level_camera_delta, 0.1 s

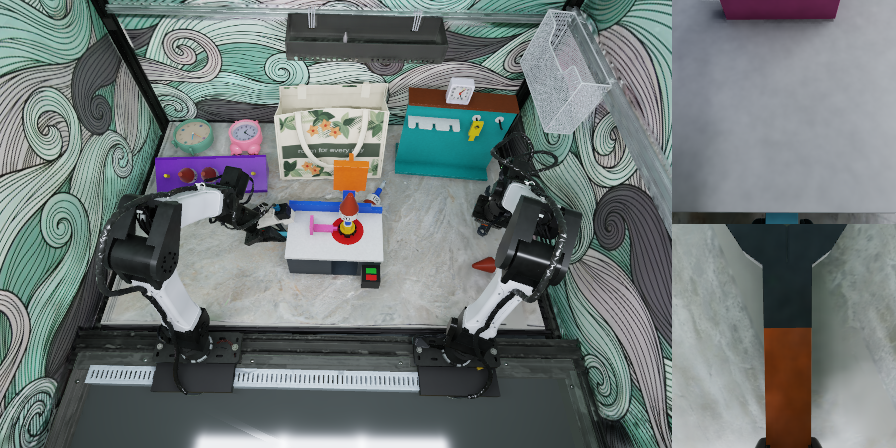R 434 881 542, 15 94 30, 91 -1 -42, 18. L -134 861 475, 71 70 -1, -4 1 -100, 18. Camera 931, 1 86 51, 100 -1 0

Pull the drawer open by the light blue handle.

R500500500500500500482 L480492498499502497482
